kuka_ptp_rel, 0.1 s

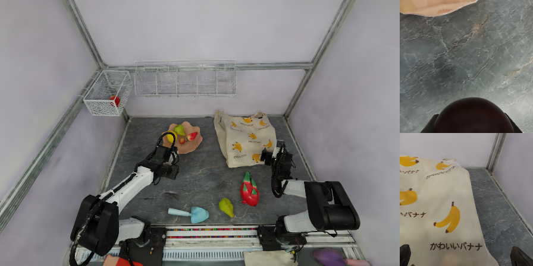R joints 0 83 20 45 15 -1, 376 -350 118, 91 -27 -31, -25 -96 11, 96. L joints -21 74 44 -31 1 0, 284 194 91, 43 -18 -88, -35 -93 2, 52. Camera -121 49 882, 64 0 -77, -1 -100 -1

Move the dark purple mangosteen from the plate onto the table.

L: PTP_REL {A1 -0.06, A2 2.36, A3 0.43, A4 -0.03, A5 -0.06, A6 -0.04}
L: GRIP(49.0)
